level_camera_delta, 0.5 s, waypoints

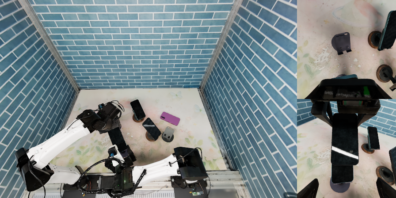R -157 707 235, -28 35 90, 92 -18 35, 93. L -221 680 379, -2 89 46, 92 -16 35, 71. Camera 884, 0 76 65, 100 1 0

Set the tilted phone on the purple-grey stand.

R495492499504502500501 L502493495505500498490
